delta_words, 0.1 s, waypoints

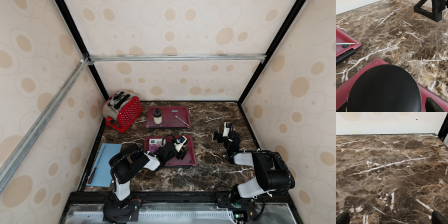R 373 817 498, 9 39 92, 100 -3 -8, 94. L 103 836 403, 70 38 61, 66 0 -75, 78. Camera 907, 0 77 63, 100 0 0

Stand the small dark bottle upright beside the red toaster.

R right 0 L right 0 ccw 1 close 4
